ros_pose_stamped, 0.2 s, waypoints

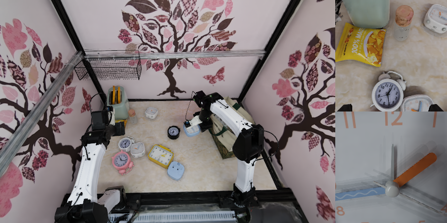R 365 -145 170, 6 3 -100, 95 30 7, 68. L 317 332 250, 69 4 -72, 6 -100 0, 70. Camera -116 60 891, 64 -1 -77, -2 -100 -1
right_pose: {position: {x: 0.3655, y: -0.1446, z: 0.1695}, orientation: {x: 0.589, y: 0.807, z: 0.032, w: 0.016}}
right_gripper: {position: 0.0681}
left_pose: {position: {x: 0.3173, y: 0.3325, z: 0.2500}, orientation: {x: -0.928, y: -0.029, z: -0.371, w: 0.012}}
left_gripper: {position: 0.0696}

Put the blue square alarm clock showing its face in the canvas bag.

right_pose: {position: {x: 0.3578, y: -0.1636, z: 0.2250}, orientation: {x: 0.685, y: 0.723, z: 0.080, w: 0.017}}
right_gripper: {position: 0.0429}
left_pose: {position: {x: 0.3173, y: 0.3323, z: 0.2501}, orientation: {x: -0.928, y: -0.029, z: -0.371, w: 0.012}}
left_gripper: {position: 0.0702}
